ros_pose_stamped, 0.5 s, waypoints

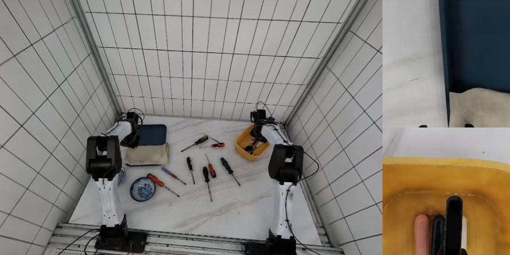R 573 -360 53, 41 -37 -83, -65 -76 2, 8. L 449 414 46, 16 36 -92, 5 -93 -36, 29. Camera -107 21 857, 67 4 -74, 8 -100 2
right_pose: {position: {x: 0.5733, y: -0.3598, z: 0.0529}, orientation: {x: 0.899, y: -0.330, z: 0.267, w: 0.108}}
right_gripper: {position: 0.0084}
left_pose: {position: {x: 0.4494, y: 0.4139, z: 0.0457}, orientation: {x: -0.979, y: -0.011, z: -0.085, w: 0.183}}
left_gripper: {position: 0.0294}

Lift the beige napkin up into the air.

right_pose: {position: {x: 0.5732, y: -0.3569, z: 0.0309}, orientation: {x: 0.901, y: -0.328, z: 0.265, w: 0.098}}
right_gripper: {position: 0.0000}
left_pose: {position: {x: 0.4491, y: 0.4131, z: 0.0282}, orientation: {x: -0.978, y: -0.015, z: -0.086, w: 0.189}}
left_gripper: {position: 0.0296}
